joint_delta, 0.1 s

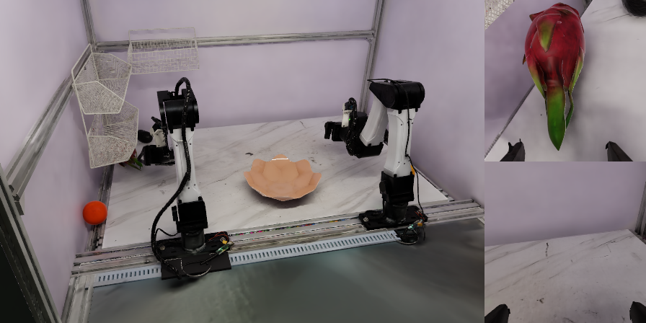R joints 2 103 25 71 7 5, 430 -302 116, 99 -8 -11, -9 -99 -6, 93. L joints 3 104 41 30 -36 6, 417 425 59, 63 62 -47, 48 -78 -40, 61. Camera -787 325 742, 84 -17 -51, -20 -98 0

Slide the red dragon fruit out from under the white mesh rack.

L503509508497485505499
